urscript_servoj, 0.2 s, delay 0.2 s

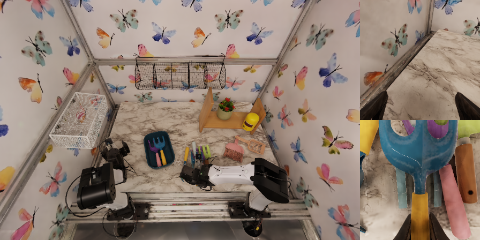R joints 69 96 51 -38 26 67, 169 -58 40, 43 -3 -90, -1 -100 3, 22. L joints 16 85 11 56 -10 -5, 325 425 101, 85 43 -30, 45 -89 2, 93. Camera -110 51 902, 62 -1 -79, -1 -100 0
servoj([1.2077, 1.6698, 0.8944, -0.6558, 0.4493, 1.1640]) # right
rq_move(195) # right
servoj([0.2756, 1.4906, 0.1999, 0.9842, -0.1823, -0.0920]) # left
rq_move(0) # left

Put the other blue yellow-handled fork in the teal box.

servoj([1.2125, 1.5988, 1.2627, -1.0533, 0.4555, 1.1352]) # right
rq_move(255) # right
